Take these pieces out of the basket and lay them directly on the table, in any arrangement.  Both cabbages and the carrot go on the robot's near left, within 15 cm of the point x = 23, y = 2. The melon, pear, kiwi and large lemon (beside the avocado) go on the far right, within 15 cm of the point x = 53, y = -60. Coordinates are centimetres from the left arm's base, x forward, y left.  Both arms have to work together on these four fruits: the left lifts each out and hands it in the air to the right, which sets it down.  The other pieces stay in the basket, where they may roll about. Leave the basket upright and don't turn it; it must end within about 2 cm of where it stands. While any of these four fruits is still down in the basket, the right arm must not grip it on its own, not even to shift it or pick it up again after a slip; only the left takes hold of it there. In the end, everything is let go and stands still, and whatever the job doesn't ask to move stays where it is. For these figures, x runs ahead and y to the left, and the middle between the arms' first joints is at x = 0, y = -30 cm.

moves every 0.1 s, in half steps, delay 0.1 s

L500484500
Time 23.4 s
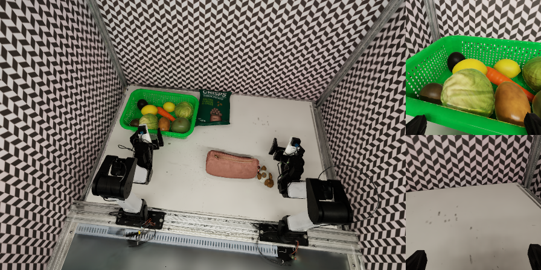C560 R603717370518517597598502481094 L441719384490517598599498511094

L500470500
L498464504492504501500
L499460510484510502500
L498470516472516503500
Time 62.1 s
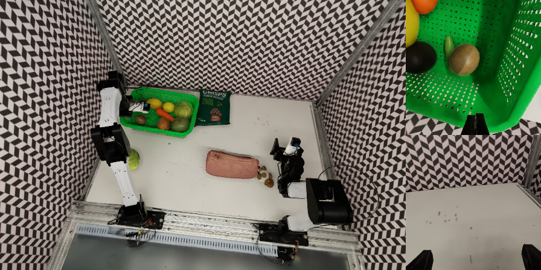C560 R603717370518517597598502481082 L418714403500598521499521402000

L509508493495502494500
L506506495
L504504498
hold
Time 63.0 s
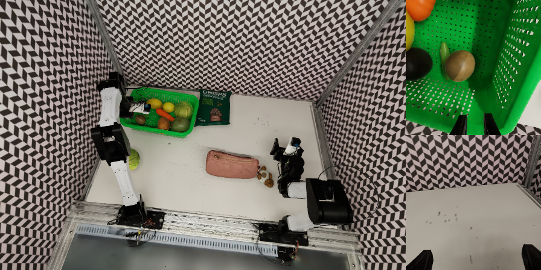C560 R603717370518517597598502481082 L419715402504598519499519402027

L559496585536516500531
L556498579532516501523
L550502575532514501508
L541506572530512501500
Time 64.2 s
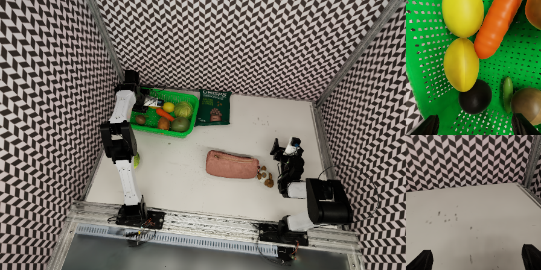C560 R603717370518517597598502481082 L434718423508588546485547413070

L516516522510504499500
L516518522510504499500
L516518519508504499500
L514516515506502501500
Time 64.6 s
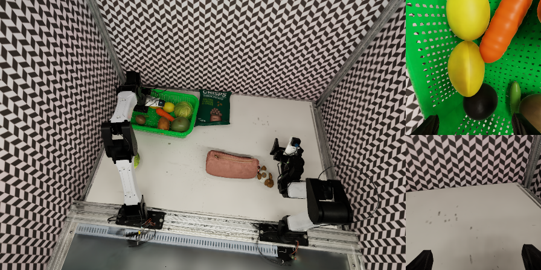C560 R603717370518517597598502481082 L435719425508587549484550415070

L513512511506502501500
L511508509
L509508507
L507504507
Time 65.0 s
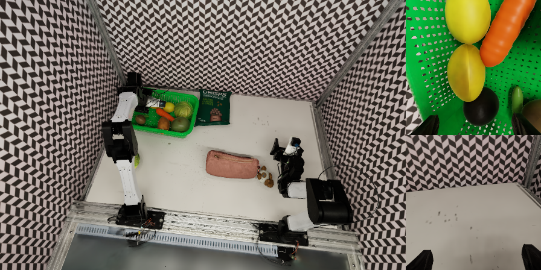C560 R603717370518517597598502481082 L435721426509586550483551415070

L507502507
L505500506
L500496504
hold
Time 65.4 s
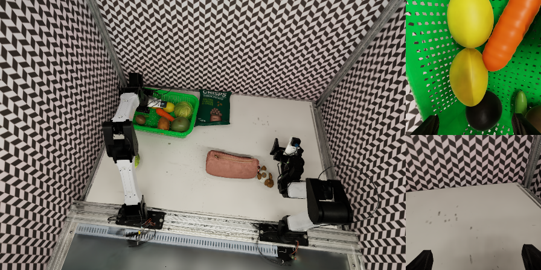C560 R603717370518517597598502481082 L437721427509585551482552417070

L496500498
L496500498
L496500498
L498498498
hold
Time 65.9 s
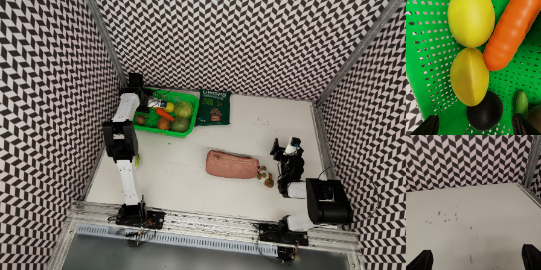C560 R603717370518517597598502481082 L437721427509585552482552417070

hold
L503510510
L506520520500498498500
L507538533
L511550545
L510536539
L508526535
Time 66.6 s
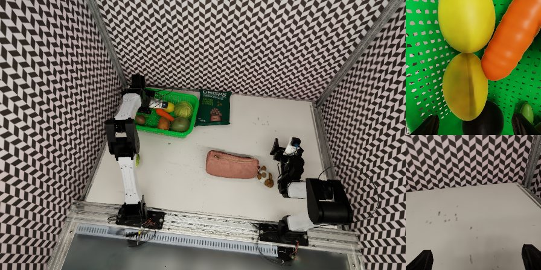C560 R603717370518517597598502481082 L437728430509586550483550415070

L506516536506498497500
L504514538506498497500
L505518534
L505518526
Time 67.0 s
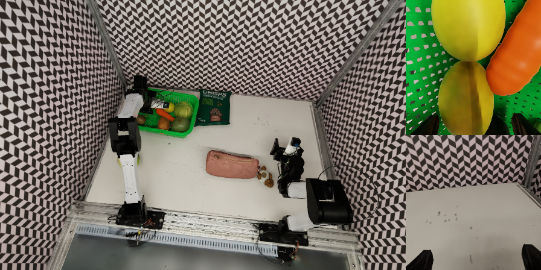C560 R603717370518517597598502481082 L438733433509586550484551415070

L506516523
L506510523
L506512523
L506514521
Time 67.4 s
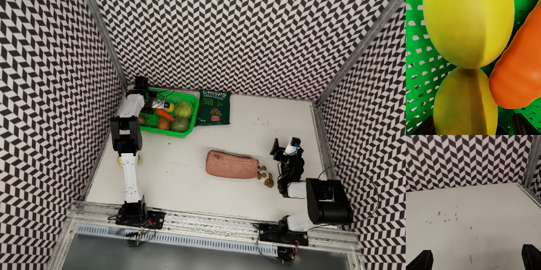C560 R603717370518517597598502481082 L438735435509586550484551415070

L504514520
L504508516
L503502514
L503498514
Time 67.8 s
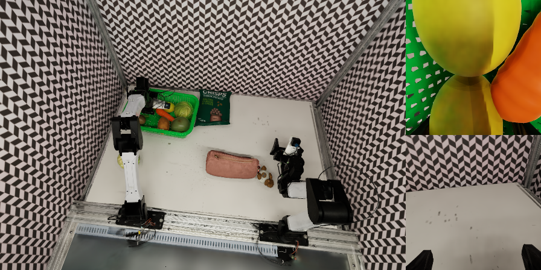C560 R603717370518517597598502481082 L438738436509586550484551415070

L503498514
L503498514
L503500510
L502502504
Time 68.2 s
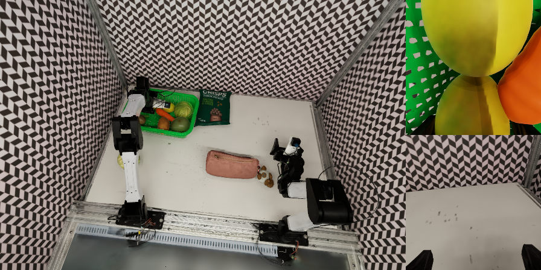C560 R603717370518517597598502481082 L438737438509586551484552416070

hold
hold
L500500502502500500460
L500500502502500500460
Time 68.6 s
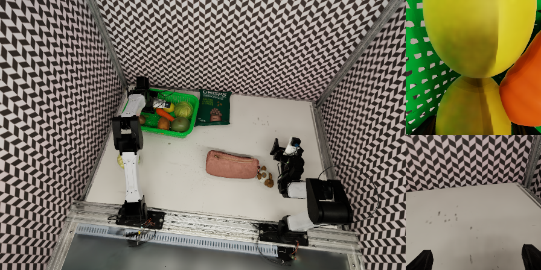C560 R603717370518517597598502481082 L439737438509586551484552416065

L500500502500500500460
L500500502500500500460
L500500502500500500460
hold
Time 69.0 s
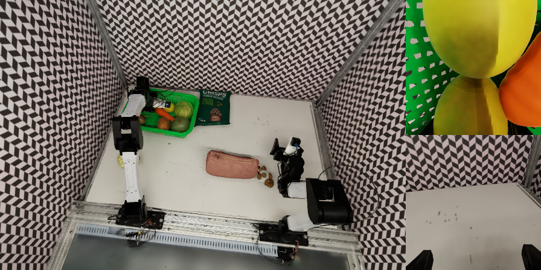C560 R603717370518517597598502481082 L439737438509586551484552416059

hold
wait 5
L499478492
L497458488
L500428482500498498490
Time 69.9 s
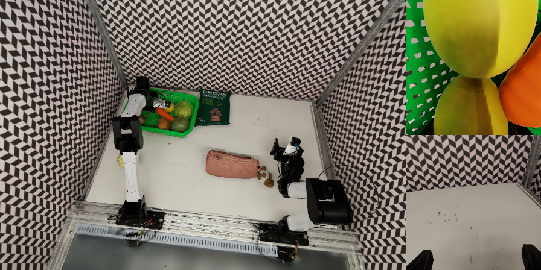C560 R603717370518517597598502481082 L439737438509586551484552416059

L502404476499494494490
L501396474499494494490
L513378471498484484490
L527366467496476476490
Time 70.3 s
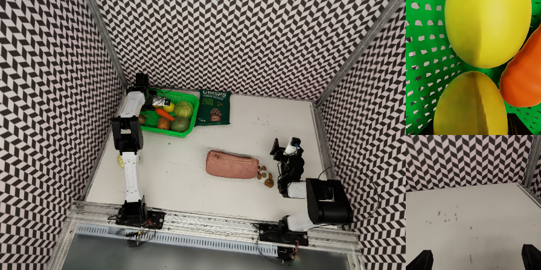C560 R603717370518517597598502481082 L439732437509587549488550414059

L527386467498478476490
L542404458491476471490
L551424447485472467490
L561430446482468462490
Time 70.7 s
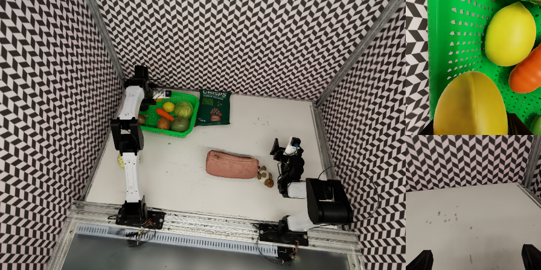C560 R603717370518517597598502481082 L443720435512587548503548413059

L569430445484466457490
R496486500500498502500 L573430443482464456490
R492472501500496504500 L571424445483464453490
R484454502502492504500 L569420445483464453490
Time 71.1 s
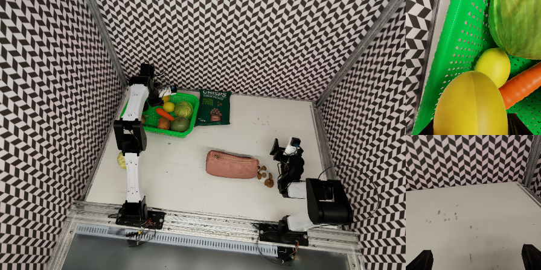C560 R603717370518518597598502481082 L453717430520589542525536410059

R479438506505490506500 L569420447483466451490
R467438509503486510500 L569422447481468452490
R457446508499484512500 L571426445479470452490
R442454508497480514500 L571430445477472452490
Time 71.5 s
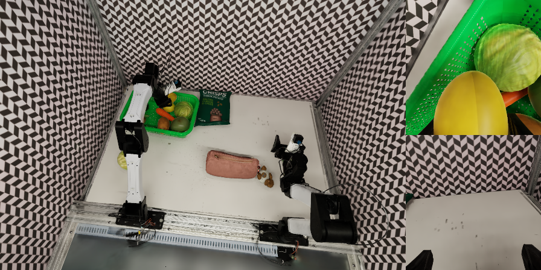C560 R600708370514515598599504485082 L463713425531588537547520414059

R438458506497478514500 L571428445475474450490
R432462507498478516500 L569428445473474450490
R430462507500478516500 L567430445471474453490
R427460509502476518500 L567428447471476453490
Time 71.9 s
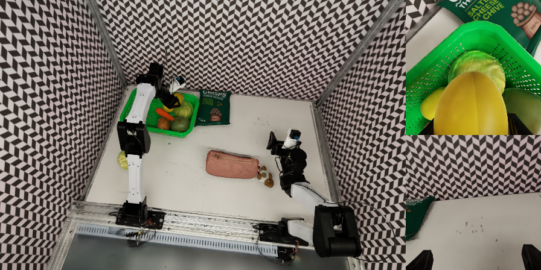C560 R591702371503517599599510495082 L473710420544585530560497420059

R427460509502476518500 L569424447471476455490
R424460508504478518500 L567422445469478455490
R422460508506478518500 L565424445467478455490
R420462508506478520500 L563428446466478457490
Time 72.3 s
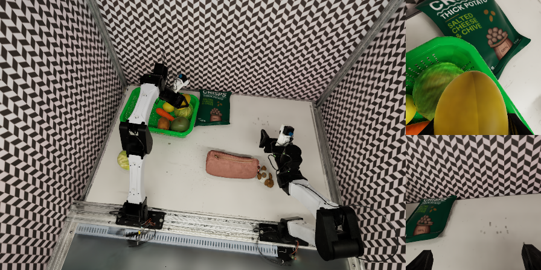C560 R580699373490517598598517507082 L483707415556580523567472431059

R423464510506478520500 L561430446464478459490
R423468512506478520500 L559434446460478462490
R423468512506478518500 L559436446458478464490
R421462512508478519500 L555438446456478466490
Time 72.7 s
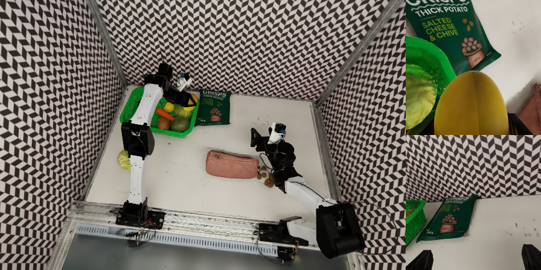C560 R568697374478516596595524518082 L493703411567573516568449447059

R421456512510478519500 L555436446455478468490
R419454512512476521500 L553438447455478470490
R421454510512476521500 L551438449453476473490
R421454510512476521500 L551436451455474472490
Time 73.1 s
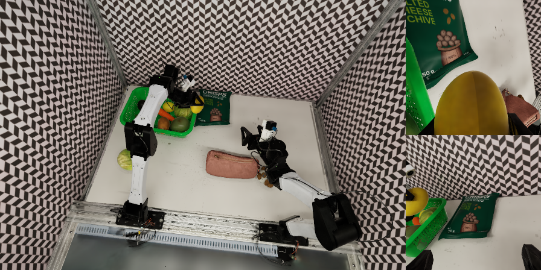C560 R556696375466514593591531528082 L502700406574567509566431470059

R419450510512478521500 L551436451457474470490
R421450510512478521500 L555432450463472468490
R426452507510480521500 L556428456468472465490
R450458505510484517500 L541428470483478470490
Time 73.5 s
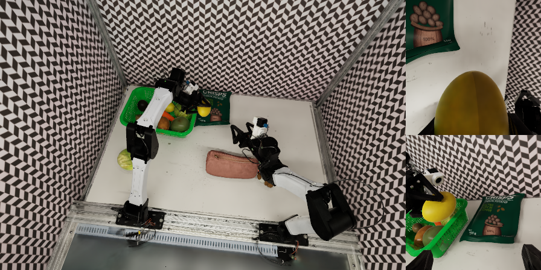C560 R544693377455510589585537538082 L510699400579561504561421498059

R458460504510488515500 L538428478489480471490
R464462504509488513500 L532432483493482473490
R462464504509488513500 L528438481491484475490
R466468501507490511500 L524440484496486478490
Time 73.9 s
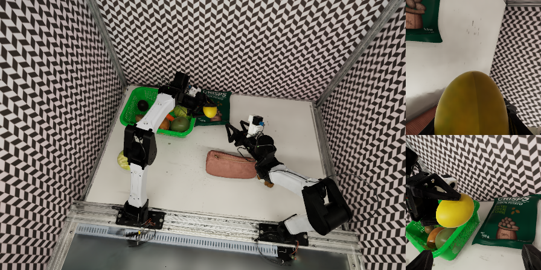C560 R538692377450507586580541543082 L516696397584554507553416514059

R470468501507492509500 L522440484498490480490
R472468501507492509500 L518442480500492482490
R472468503509492509500 L514444481500492482490
R474472503507492509500 L512446479500492484490
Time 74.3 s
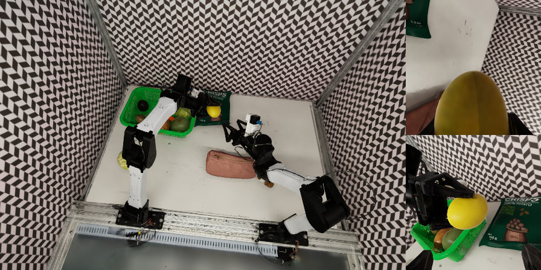C560 R535691377447505585578542546082 L520694396587549509546414523059

R472472503507492509500 L512446481502492484490
R478472502507494507500 L508446483505496485490
R482472502509494507500 L503450486507498489490
R488474499507496507500 L499452488509500491490
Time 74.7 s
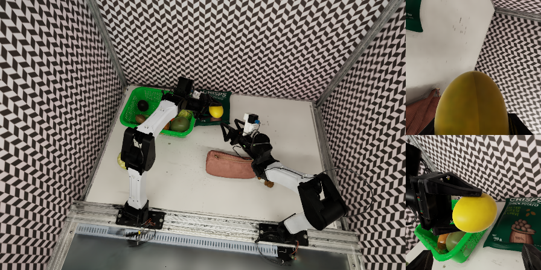C560 R533690378445504584576543548082 L523693395588546511541413529059

R488474499507496505500 L495456486509500493490
R490476499507498505500 L494458484510502495490
R490476499507498505500 L494460482510502495490
R492478501507498505500 L494462484510502495490
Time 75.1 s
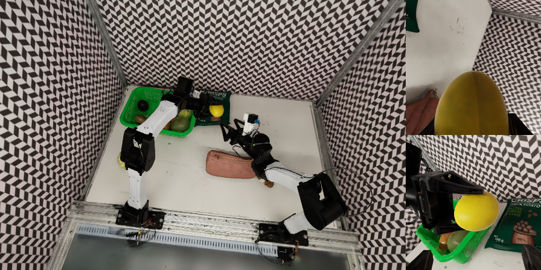C560 R532689378445503583576544549082 L523691395589544512540413529059

R496484502 L497474488508502497490
R498492502 L500490496
L502506500
L500510502
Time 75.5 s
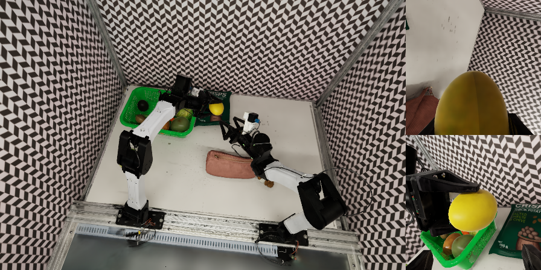C560 R531687378444500583574544550082 L522686393590542514538411525059

L500510500
L500510502
L500510502
R488496521 L500510502
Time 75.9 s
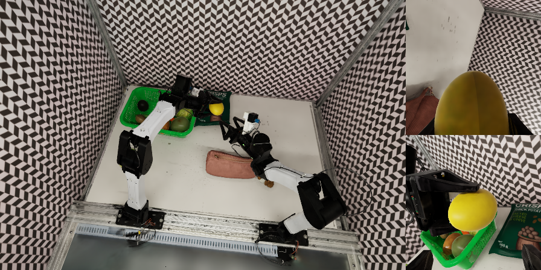C560 R531687378444500583574544550082 L522686393590542514538411524059

R478492542 L500508502
R469492553 L500508502
R471502549 L500508502
R476512539494500497500 L500508500
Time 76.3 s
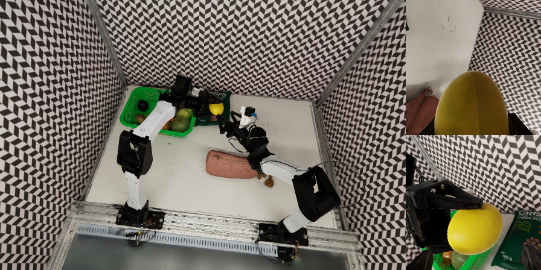C560 R528684385444497583574544552082 L522686393590542514538411524059

R481516528494500497500 L500508500
R484516524494500497500 L500508502
R486516519494500497500 L500508502
R488516519494502497500 L500506500
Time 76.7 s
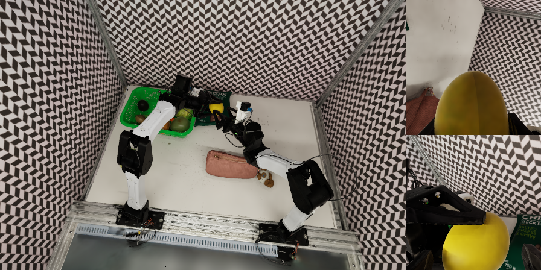C560 R524684390444497582573544552082 L522686393590542513538411524059

R490516517494502497500
R491516515494502497500
R491516515494502497500
R491516515494502497500
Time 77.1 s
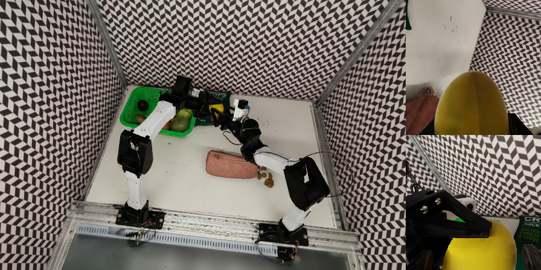C560 R522684392443497582573544552082 L522687393590543513539411525059

R495516511494502497500
R499516508494502497500
R500516504494502497500
R500516504494502497500
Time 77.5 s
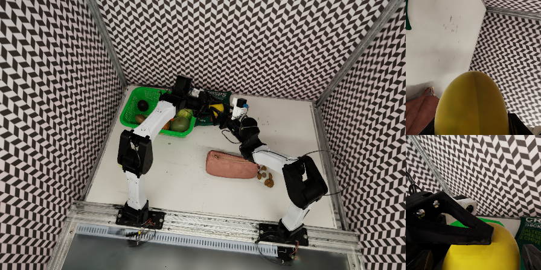C560 R521684393443497582573544552082 L522687393590543513539411525059

R502516504494502497500
R502516504494502497500
R502514504496502496500
R502510502
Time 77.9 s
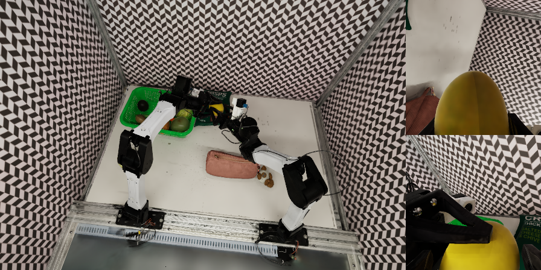C560 R521685394443499582573544552082 L522687393590543513539411525059

R502504502
hold
hold
hold
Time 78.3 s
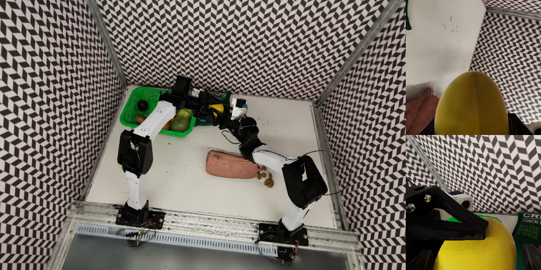C560 R521686394443501582574544551082 L522687393590543513539411525059

hold
R500498500500500500460
R498498502500500500460
R498498502500500500460
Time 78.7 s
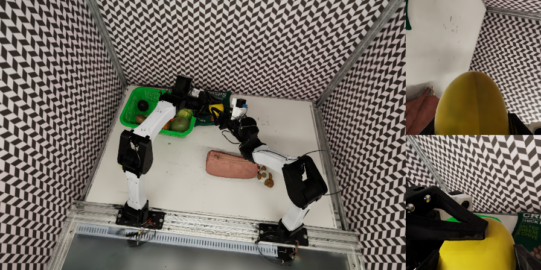C560 R521686394444501583574544550061 L522687393590543513539411525059

R498498502500500500460
R498498502500500500460
R498498502500500500460
hold
